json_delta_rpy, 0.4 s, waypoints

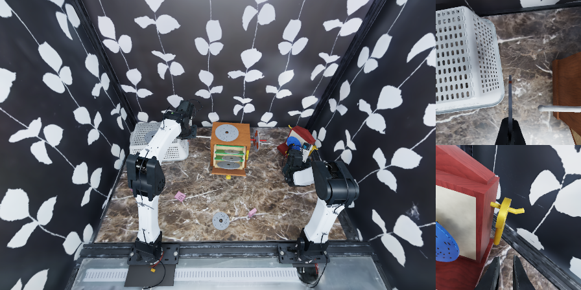R 421 -431 102, 60 -76 -24, -73 -64 21, 17. L 495 196 192, 49 0 -87, -5 -100 -3, 3. Camera -122 56 856, 64 -1 -77, -1 -100 1

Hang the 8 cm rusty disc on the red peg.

{"right": {"position": {"x": 0.1, "y": -0.6, "z": -0.8}, "rotation": {"roll": 0.2, "pitch": -0.1, "yaw": -0.4}, "grip": 0.16}, "left": {"position": {"x": 1.1, "y": -10.2, "z": 6.5}, "rotation": {"roll": -2.0, "pitch": -0.9, "yaw": -1.6}, "grip": 0.00}}
